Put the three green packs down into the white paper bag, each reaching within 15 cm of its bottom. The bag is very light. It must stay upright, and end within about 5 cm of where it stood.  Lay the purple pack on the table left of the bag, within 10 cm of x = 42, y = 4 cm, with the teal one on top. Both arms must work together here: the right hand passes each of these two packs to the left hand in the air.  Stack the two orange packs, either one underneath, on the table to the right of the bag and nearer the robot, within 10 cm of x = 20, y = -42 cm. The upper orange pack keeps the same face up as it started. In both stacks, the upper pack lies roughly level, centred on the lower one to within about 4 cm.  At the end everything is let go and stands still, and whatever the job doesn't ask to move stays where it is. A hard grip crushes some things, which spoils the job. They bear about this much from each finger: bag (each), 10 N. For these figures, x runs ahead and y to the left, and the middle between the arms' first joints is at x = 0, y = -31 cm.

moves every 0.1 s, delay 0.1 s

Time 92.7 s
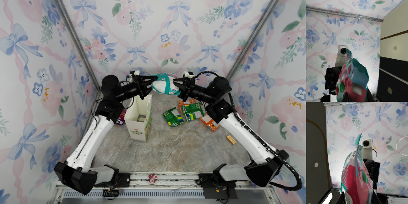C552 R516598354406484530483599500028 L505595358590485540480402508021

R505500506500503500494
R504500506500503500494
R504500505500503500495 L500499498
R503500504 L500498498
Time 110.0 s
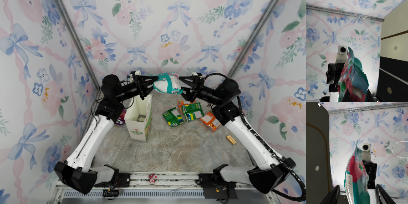C552 R529599354408483536482598500055 L505595358591486539481402509021

R538523489505504492500 L473496512498490503500
R537544503508511484488 L449491521496481506500
R545562514509517477488 L432485527496475508500
R553576522510521469494 L422482526496471509500
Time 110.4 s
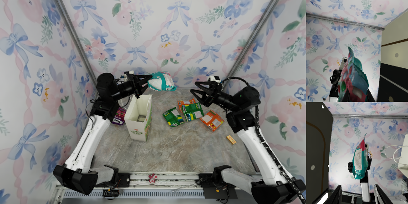C552 R548605352413488547493599512044 L492595364584492554483402512021

R552582523511521463500 L418488525495470511500
R542590526510517457500 L416500525492469512500
R534597529508515454500 L415508527489469512500
R526602533505511450500 L414517528487469511500
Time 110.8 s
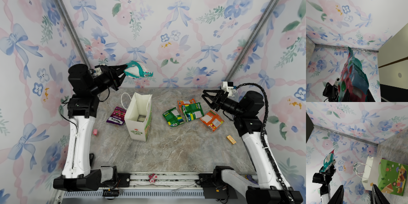C552 R563622359424507565527594522044 L468588369565498576488401508021

R524606537503509448500 L412521527487469511500
R522605537501505446500 L413531523487466512500
R521603534499501445500 L415537520487463513500
R521597532497496445500 L430555516489471511500
